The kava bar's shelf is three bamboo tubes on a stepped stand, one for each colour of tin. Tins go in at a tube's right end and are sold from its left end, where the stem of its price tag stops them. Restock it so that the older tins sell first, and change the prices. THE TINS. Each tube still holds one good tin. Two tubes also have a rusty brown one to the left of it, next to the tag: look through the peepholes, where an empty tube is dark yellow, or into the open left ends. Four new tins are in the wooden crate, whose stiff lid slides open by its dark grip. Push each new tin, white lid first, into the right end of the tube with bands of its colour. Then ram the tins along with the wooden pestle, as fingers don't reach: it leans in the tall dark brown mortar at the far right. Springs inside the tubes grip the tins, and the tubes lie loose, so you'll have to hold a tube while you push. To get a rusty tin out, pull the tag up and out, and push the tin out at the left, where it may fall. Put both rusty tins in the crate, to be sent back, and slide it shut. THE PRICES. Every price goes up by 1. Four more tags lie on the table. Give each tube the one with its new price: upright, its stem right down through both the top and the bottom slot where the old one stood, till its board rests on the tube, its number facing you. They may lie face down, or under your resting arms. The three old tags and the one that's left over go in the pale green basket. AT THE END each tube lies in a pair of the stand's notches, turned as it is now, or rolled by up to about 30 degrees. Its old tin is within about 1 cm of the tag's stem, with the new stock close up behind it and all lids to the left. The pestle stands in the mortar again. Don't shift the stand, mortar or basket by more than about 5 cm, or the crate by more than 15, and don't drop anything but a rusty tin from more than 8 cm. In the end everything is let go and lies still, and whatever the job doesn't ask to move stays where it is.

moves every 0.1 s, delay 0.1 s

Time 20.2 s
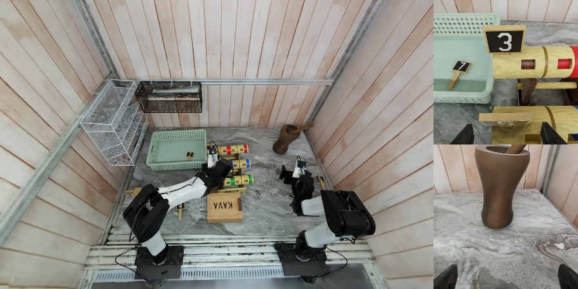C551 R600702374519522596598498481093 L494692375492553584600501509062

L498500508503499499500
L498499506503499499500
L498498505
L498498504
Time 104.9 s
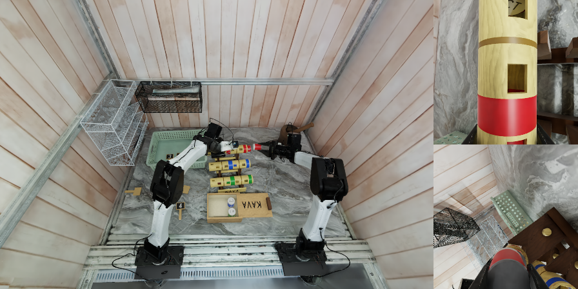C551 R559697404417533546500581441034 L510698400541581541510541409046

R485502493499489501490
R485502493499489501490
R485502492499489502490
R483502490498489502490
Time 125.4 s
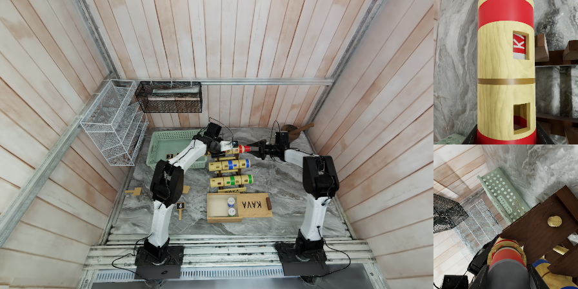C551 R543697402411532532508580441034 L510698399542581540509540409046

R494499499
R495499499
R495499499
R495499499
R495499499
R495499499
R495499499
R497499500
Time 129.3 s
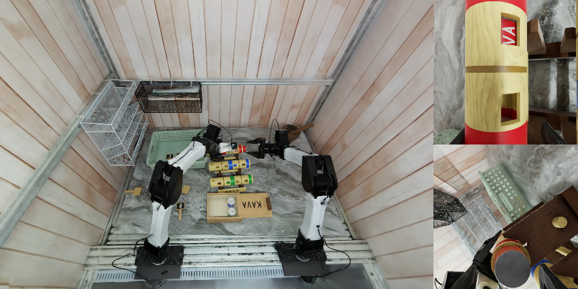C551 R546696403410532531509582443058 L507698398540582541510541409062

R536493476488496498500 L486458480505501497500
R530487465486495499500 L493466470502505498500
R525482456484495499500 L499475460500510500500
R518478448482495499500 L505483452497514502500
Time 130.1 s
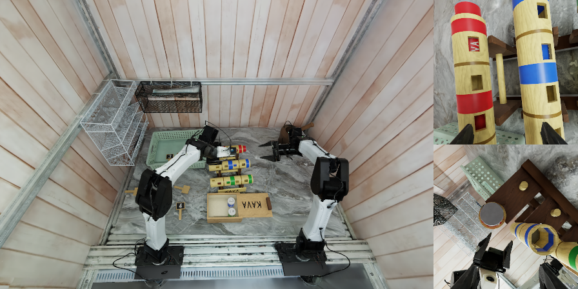C551 R557689388410541517517568429058 L506690381543583535497540408062

R495482458486498499500 L507487458497513501500
R488485458484498499500 L506487457497513501500
R480491456482497498500 L506489454496514502500
R475493452478497497500 L506492446495516503500
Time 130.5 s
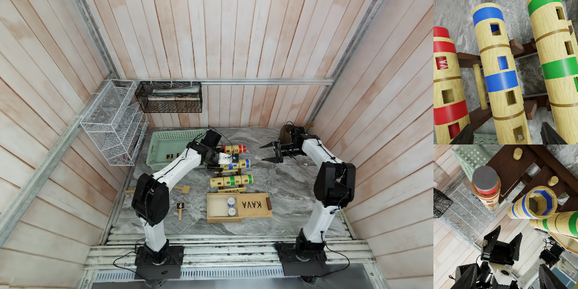C551 R554681379410542512520564426058 L509689370544586527485537408062

R482497461481499497500 L505490457496512502500
R480497466481500496500 L503492457495512502500
R476499469480501496500 L503494455495513502500
R467499467478500495500 L504496447494515503500
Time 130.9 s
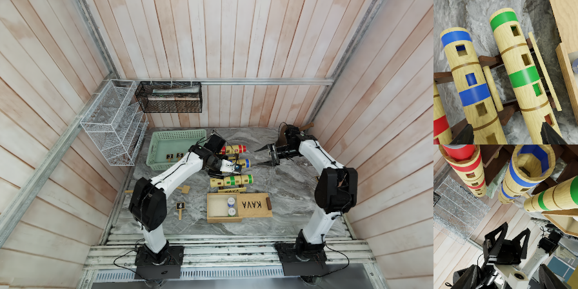C551 R547678371410543505523557421058 L511689361544588520474533409062

R475501473481500496500 L503494455495513502500
R490503483486502496500 L503496456495513502500
R502506491489504497500 L502501454494514502500
R505507493491504497500 L502506449493516503500
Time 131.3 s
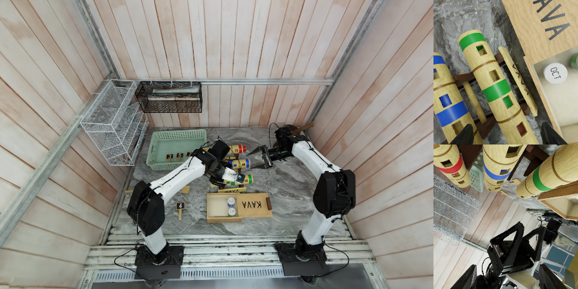C551 R538676365411545496527547416058 L513690349542590511462529412062

R505506493493503497500 L503511448493517504500
R505506493493503497500 L503515452493517503500
R505505494494502498500 L501517456493516503500
R504504495496502499500 L499511467494512502500
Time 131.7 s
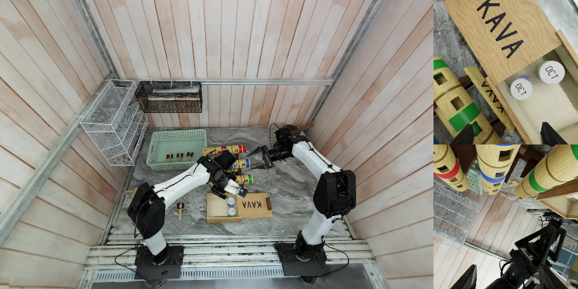C551 R538677365411546496526544414058 L515696336538593499447521418062

R503502496497501499500 L500509473495510501500
R501501498 L500510477496509501500
L500513476495509501500
L501512478495508501500
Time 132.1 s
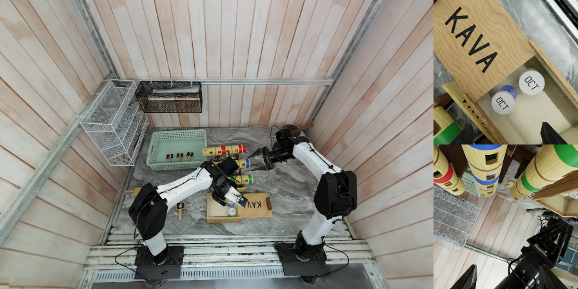C551 R539678363412547496526540412058 L516700330535593493439517423062

L501510482496507500500
L500510484496506500500
L500510485495506501500
L500510485495505501500
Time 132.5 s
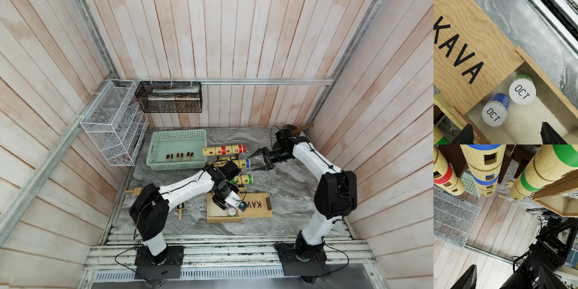C551 R539678363412547496526540412058 L516704327534594490435516426062

L500509485495505501500
L500509484495505501500
L499506486495504501500
L498505487496503501500
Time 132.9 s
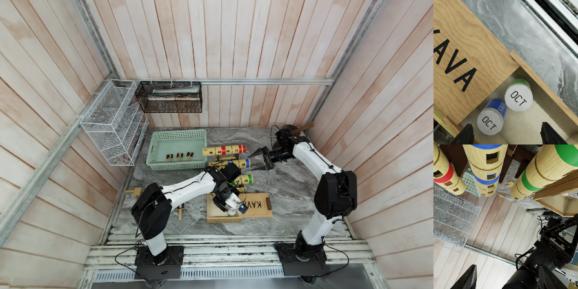C551 R539677363412547496525540412058 L517705325533594489433515428062

L498503489496503500500
L497502489496503500500
L497502490496502500500
L497502490496502500500
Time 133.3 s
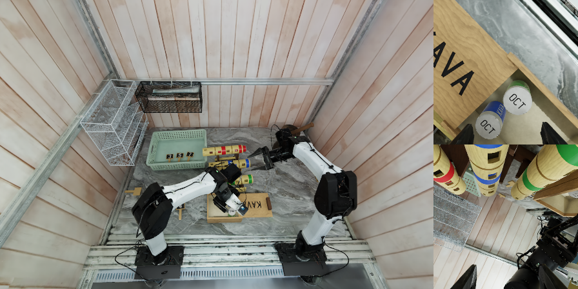C551 R539677364412547496525541412058 L517706325533594488432515428062

L497501491496502500500
L498499493
L499499495
L498499497
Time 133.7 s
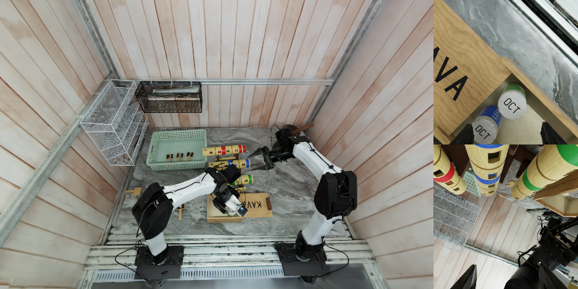C551 R539677364412547496525541412058 L517707323533593485431513429062

L498499498
hold
hold
hold
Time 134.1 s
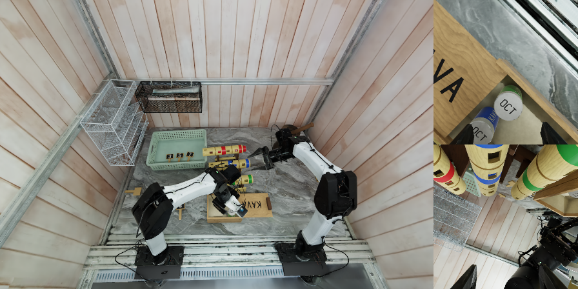C551 R539677364412547496525541412058 L516707322532593484430512429062

hold
hold
L501508502499499502488
L502515503498499505488
L502516503497499505494
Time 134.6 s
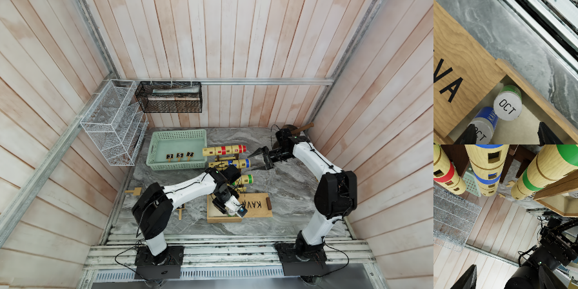C551 R539677364412547496525541412058 L516707322532593483430511429054

L502518503497499505500
L503514504498500504500
L504512505499500503500
L504512505499499503500
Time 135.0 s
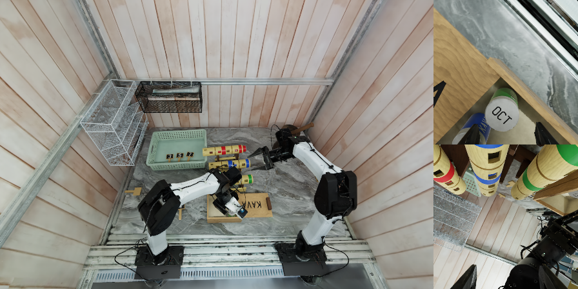C551 R539677364412547496526541412058 L516712322527594479430505429051

L503511504499499503500
L503511504499499503500
L504511505
L504511505499499503500
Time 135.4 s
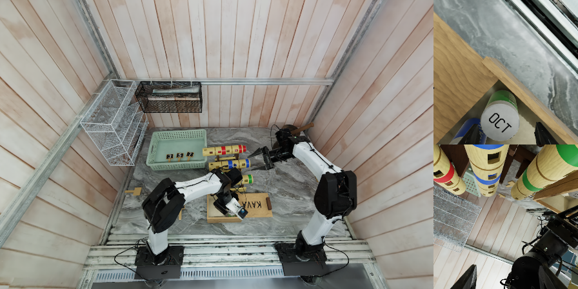C551 R539677364412547496526541412058 L515716322524594477430501429051

L504509505
L504506505
L504504505
L504503505
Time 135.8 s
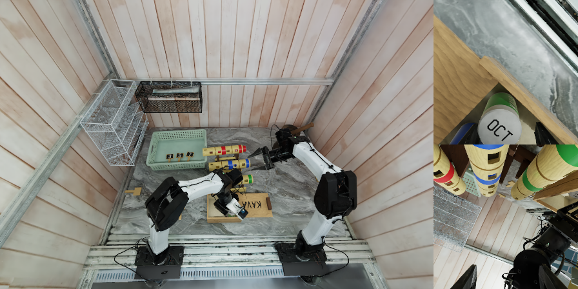C551 R539677364412547496526541412058 L516718322523594476430499429051

L504503505
L504503505
L504503505
L503503505
L502502504
L500502503
L499501502
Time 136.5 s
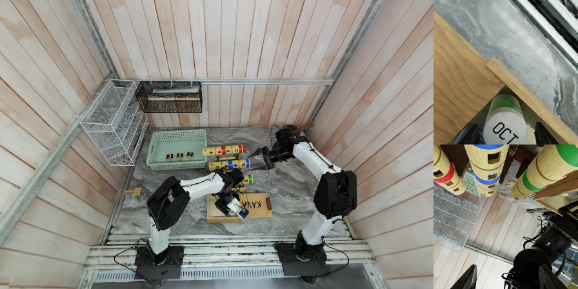C551 R539677364412547496526541412058 L517718322523594476430499429051

L499501502
hold
hold
hold
hold
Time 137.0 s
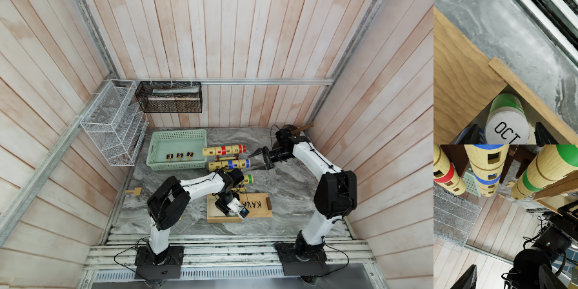C551 R539677364412547496526541412058 L517718323523595477430499429051

hold
hold
hold
L500500500500500500473
L500500500500500500473
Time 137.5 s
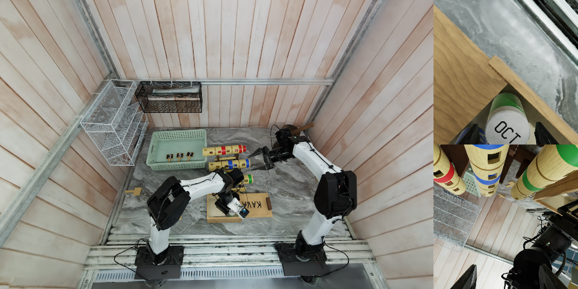C551 R539677364412547496526541412058 L517718323522595477430499428044

L500499499499501500486
L500499499499501500490
L501499499500501500490
L501499499500501499491
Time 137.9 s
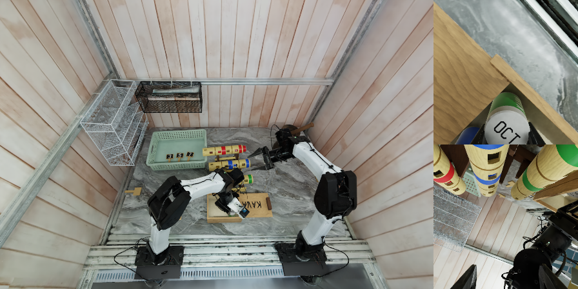C551 R539677364412547496526541412058 L517718323522595477430499428034

R495495488 L500484498503500495490
R489491477 L499469498506500492490
R490490476 L498466497506500491490
R487485469 L498456497508500489490
R486484469 L496454495508500488490
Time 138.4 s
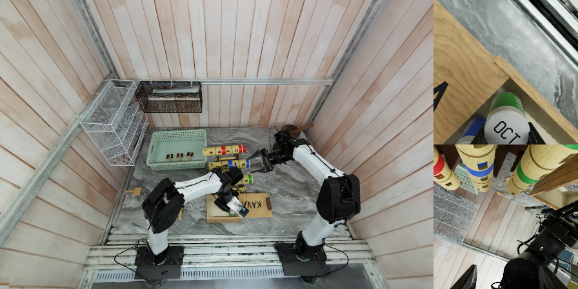C551 R536676359412546495526541412058 L517712323527594481430506429034

R488489472 L494464493506500491490
R493493483 L486465490501498492490
R498498494 L478466488497496493490
R501503498 L478472487495496495490
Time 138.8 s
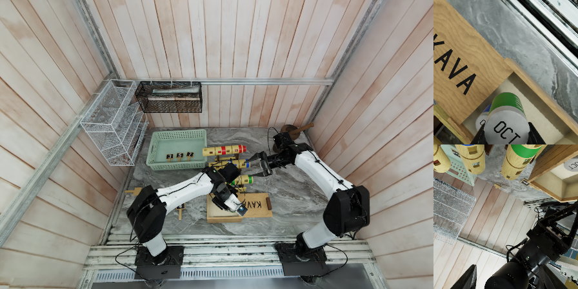C551 R533671352411546495526542413058 L516701323536592488432517429034

R501504497 L484476491490492491490
R501504496 L492482494485489488490
R501504496 L496486497482486485490
R501502496 L499485498481485483490
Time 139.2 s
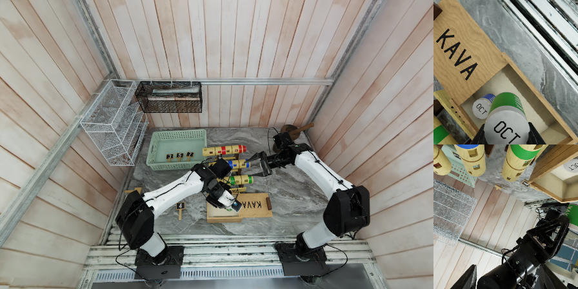C551 R533672352411546496525540412058 L510695323543589485440515422034

R500499497 L503482499482485480490
R499498498 L507478501482485479490
L508477502483484478490
L508476503483484478490
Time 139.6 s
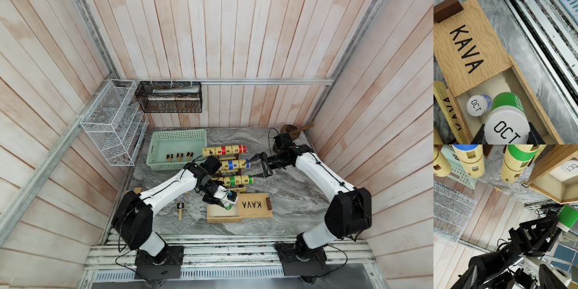C551 R533672352412547497525541412058 L509694325556580478456506410034

L507476503483484477490
L508474504483485477490
L508474505484485477490
L508473505484485476490
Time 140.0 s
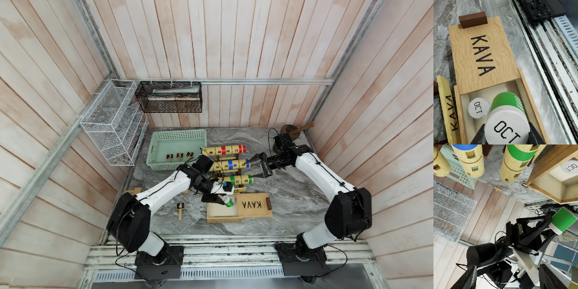C551 R533672352412547497525541412058 L509693327570567478475495403034

L507472506485485476490
L507470507485485476490
L507469509486485476490
L506468510486485476490
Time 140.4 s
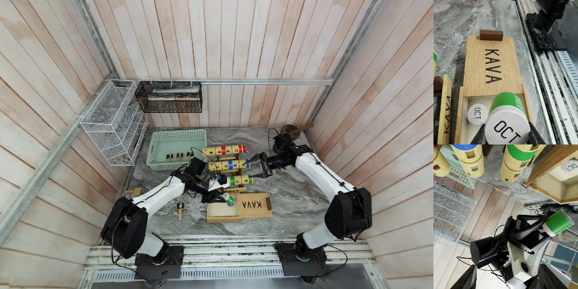C551 R533672351412547497525541412058 L509691329583552482492480402034

L505468510487486476490
L505466511488486476490
L505465511489486476490
L504463512490486477490
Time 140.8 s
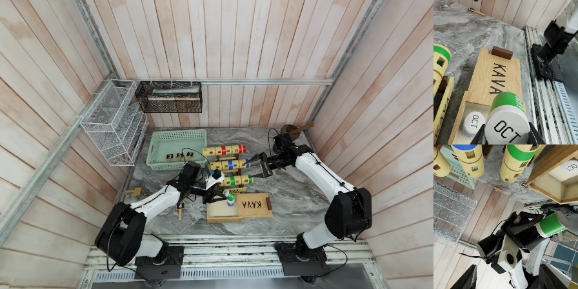C551 R533672351412547497525541412058 L510689331593537491506462408034

L503462512491485477490
L502460512492485477490
L501461512492484477490
L500461514493483477490
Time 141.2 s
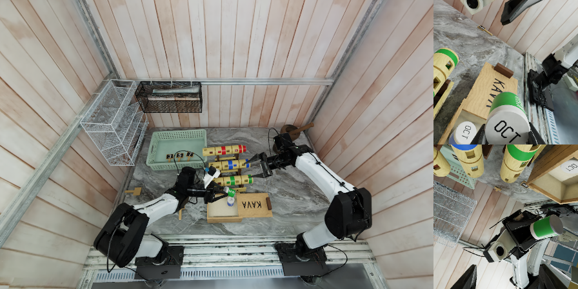C551 R533672351412547497525541412058 L510687334598522502514444419034

L500462514492482478490
L500465514492482479490
L499466512491481479490
L497467513491481479490
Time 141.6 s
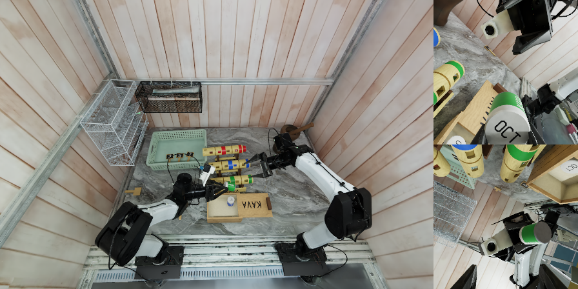C551 R533672351412547497525541412058 L511682337598509517519430431034

L496468513491480478490
L495468514491480478490
L494468514491479478490
L492467514491479478490
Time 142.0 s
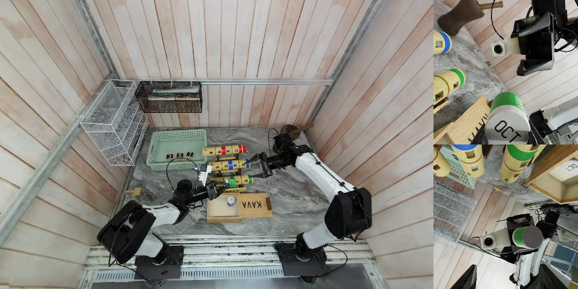C551 R533672351412547497525541412058 L512680340594501533520417448034

L496470513494483481490
L499472511498487485490
L501474509501490488490
L503473508503492489490
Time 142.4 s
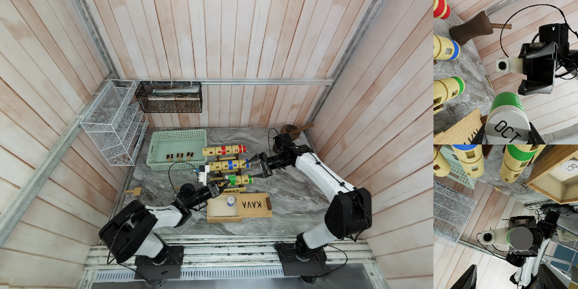C551 R533672351412547497525541412058 L513679343588499548519409463034

L504470508505493489490
L505470507506494489490
L505469506507495489490
L504468504507496490490
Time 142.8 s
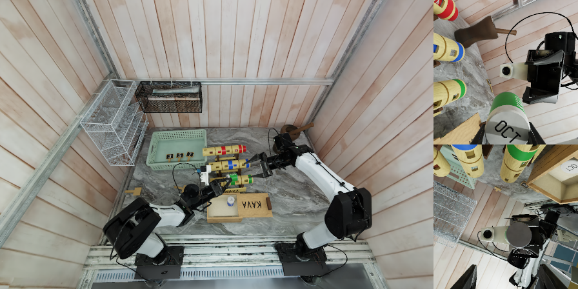C551 R533672351412547497525541412058 L515680345586499551519408467034

L501467503508497490490
L499467501509498490490
L498470500509498491490
L498470500509498491490
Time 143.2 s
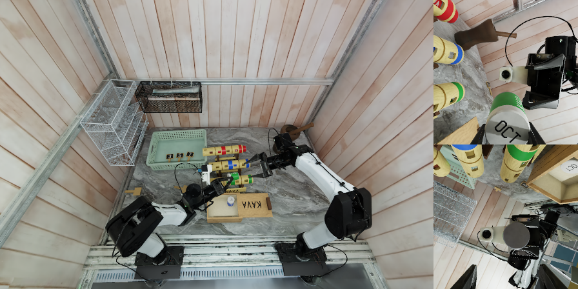C551 R533672351412547497525541412058 L516679346585498553518407468034

L498470499509499491490
L498472499508499492490
L498476499507500493490
L499482499505500495490
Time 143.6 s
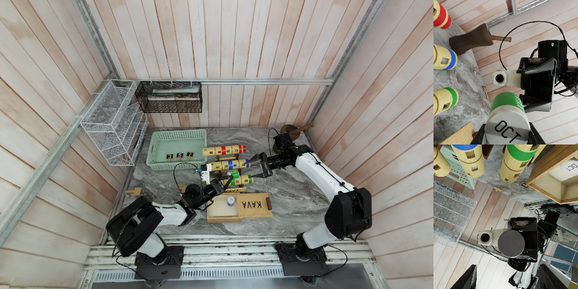C551 R533672351412547497525541412058 L516676346584493554515408465034

L499487498504500497490
L499492499
L499496499
L500498499
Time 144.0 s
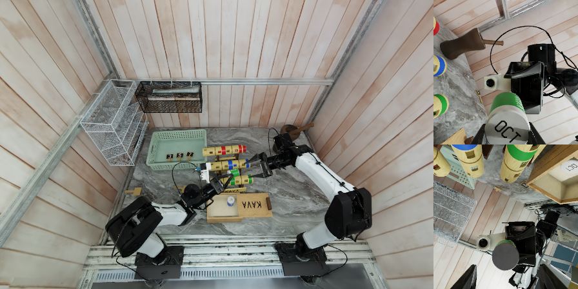C551 R533672351412547497525541412058 L516672346583488554512409461034

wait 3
L500502500
L500502500
L500503500
L500503500
